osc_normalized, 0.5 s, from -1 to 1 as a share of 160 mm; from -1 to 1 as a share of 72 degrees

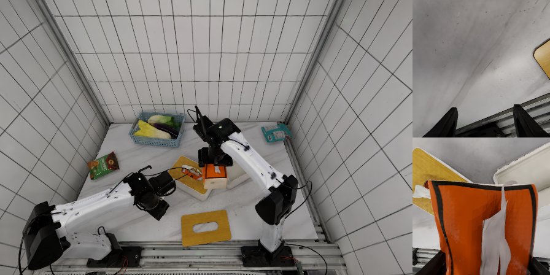R 287 -93 231, 17 4 -99, 5 -100 -3, 79. L 158 145 102, 13 3 -99, -56 -82 -10, 60. Camera -131 -63 885, 65 0 -76, 0 -100 0

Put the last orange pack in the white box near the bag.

[0.390, -0.535, -0.244, -0.034, 0.008, -0.551, -0.58, -0.035, -0.728, -0.239, 0.033, 0.067, -0.441, -0.29]
